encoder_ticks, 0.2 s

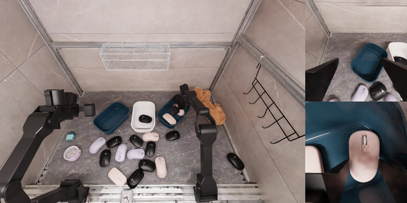R joints 3 135 111 -50 -3 -28, 523 -267 36, 29 6 -96, 51 -85 10, 52. L joints 0 71 73 -44 1 0, 356 305 283, 76 -1 -65, 0 -100 1, 86. Camera -48 -56 803, 65 -1 -76, -1 -100 0
2084,3581,3315,1483,2019,1729,52,2051,2853,2882,1553,2057,2049,86

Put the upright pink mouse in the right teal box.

2084,3584,3321,1477,2019,1729,69,2051,2853,2882,1553,2057,2049,86
